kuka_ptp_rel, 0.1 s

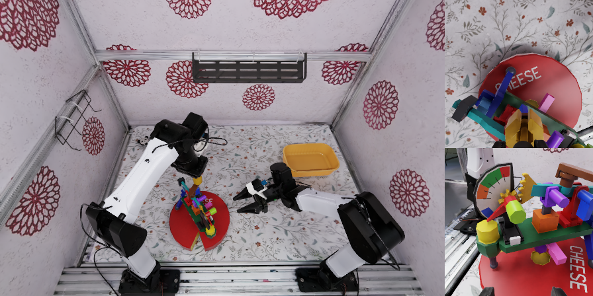R joints 28 93 42 16 -74 -33, 212 -3 159, -27 95 -17, 96 27 0, 40. L joints -29 96 109 -90 1 -5, 283 147 257, 18 -12 -98, -42 -91 4, 20. Camera -129 61 885, 64 -1 -77, -1 -100 0

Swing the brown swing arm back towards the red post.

R: GRIP(39.9)
L: PTP_REL {A1 0.87, A2 -0.53, A3 -0.63, A4 0.15, A5 0.08, A6 -4.98}
L: GRIP(19.5)
